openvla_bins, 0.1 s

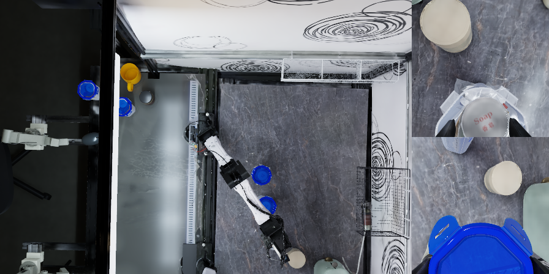R 299 641 1764, 27 -24 93, 96 3 -27, 85. L 306 456 1855, 21 46 86, -91 42 0, 52. Camera 2016, -1 -2 -100

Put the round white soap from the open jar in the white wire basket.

128 128 128 128 128 128 215 128 128 128 128 128 128 140
